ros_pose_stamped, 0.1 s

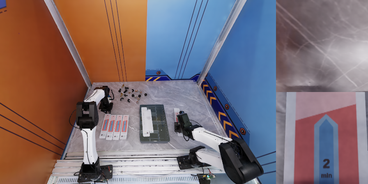R 240 -294 12, 54 -12 -84, -21 -98 1, 49. L 417 259 32, -9 1 -100, -14 -99 0, 27. Camera -123 35 847, 67 -4 -74, -10 -99 -3
right_pose: {position: {x: 0.2395, y: -0.2938, z: 0.0119}, orientation: {x: 0.953, y: -0.098, z: 0.285, w: 0.035}}
right_gripper: {position: 0.0492}
left_pose: {position: {x: 0.4171, y: 0.2593, z: 0.0323}, orientation: {x: -0.997, y: 0.068, z: 0.044, w: 0.004}}
left_gripper: {position: 0.0274}

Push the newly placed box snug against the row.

left_pose: {position: {x: 0.4153, y: 0.2594, z: 0.0325}, orientation: {x: -0.997, y: 0.070, z: 0.043, w: 0.004}}
left_gripper: {position: 0.0263}
